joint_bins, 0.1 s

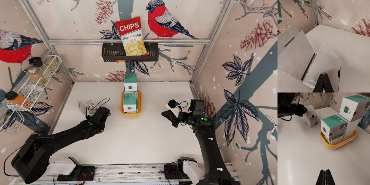R joints -8 57 50 -45 -57 -48, 250 -198 245, 45 78 -43, 87 -50 0, 0. L joints -33 78 37 -3 -57 -38, 337 248 152, 79 48 -38, 51 -86 -3, 0. Camera -117 -47 874, 64 -1 -76, -2 -100 0

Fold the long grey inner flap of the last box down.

128 128 128 128 128 128 0 132 133 117 146 131 132 0
